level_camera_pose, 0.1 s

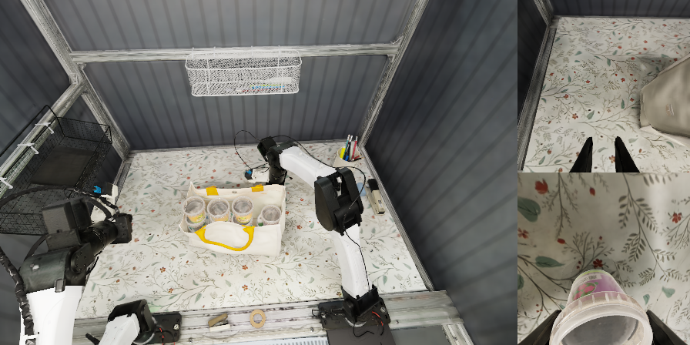R 55 752 556, -3 98 18, 19 -18 97, 69. L -367 564 315, -5 66 75, 100 0 7, 21. Camera 825, -1 76 65, 100 1 0
R514688389497598518519482597069 L408641329495566575600500507021

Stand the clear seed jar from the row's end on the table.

R513689392495597522520480596063
